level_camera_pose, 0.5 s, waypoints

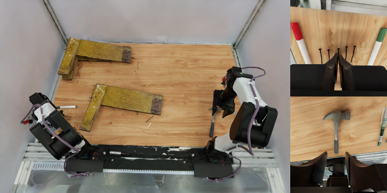R 364 850 366, -1 100 -2, 96 0 -28, 45. L -450 912 342, -33 94 10, -5 -12 99, 2. Camera 934, -1 88 48, 100 1 0
R591712342499600498596500472045 L387728335467594510495488599002

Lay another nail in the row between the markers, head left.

L388729336468594511496487599017
